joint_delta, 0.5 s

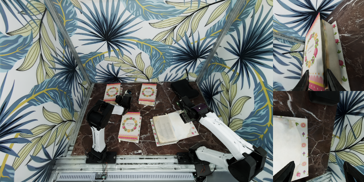R joints 26 62 58 -71 38 3, 227 -312 194, 43 -47 -77, 17 -79 58, 90. L joints -26 112 53 26 -52 33, 457 232 80, 80 48 -36, -1 -59 -81, 33. Camera -140 45 879, 64 3 -77, 1 -100 -3

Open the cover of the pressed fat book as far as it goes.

R500500500500500500499 L551428486474559511499
